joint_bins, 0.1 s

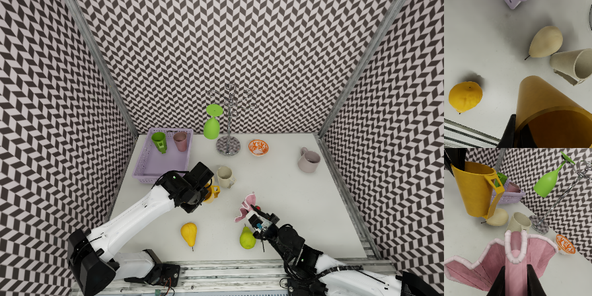R joints 59 59 14 34 19 -26, 219 -50 172, 76 62 -19, 62 -62 49, 18. L joints -37 76 69 -66 -9 -87, 241 160 179, 33 -6 -94, 73 -61 30, 5. Camera -69 44 879, 63 5 -77, 9 -100 1

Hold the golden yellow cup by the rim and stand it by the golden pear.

128 128 128 128 128 128 0 136 130 118 132 128 134 0
